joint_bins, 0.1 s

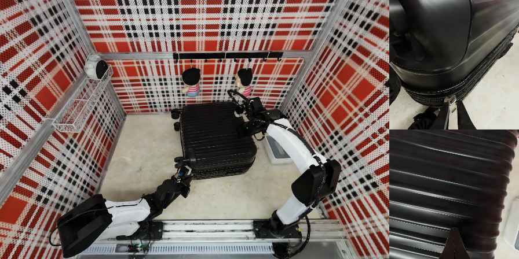R joints 19 96 95 -62 -1 -2, 387 -172 232, 42 16 -89, 34 -94 -1, 0. L joints -52 65 5 40 -12 -5, 214 79 107, 72 -61 -35, -64 -77 1, 9. Camera -121 55 878, 64 0 -77, -1 -100 -1

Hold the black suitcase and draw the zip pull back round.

128 128 128 128 128 128 0 128 127 129 125 129 128 64
